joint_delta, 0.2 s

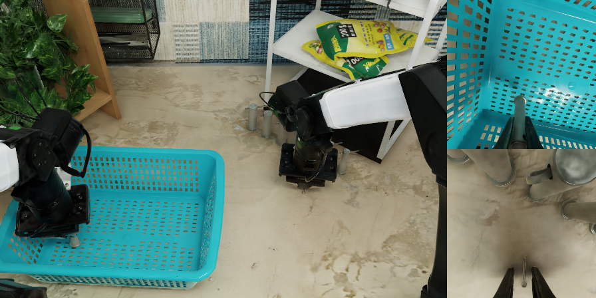R joints 30 108 66 -36 10 39, 335 -139 16, 24 -4 -97, -16 -99 0, 22. L joints -13 60 37 -57 -5 -24, 177 278 75, 17 4 -99, 19 -98 -1, 13. Camera -244 0 713, 69 2 -72, 2 -100 -2

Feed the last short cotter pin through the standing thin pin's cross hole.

R499509498507501502500 L500500500500500500487
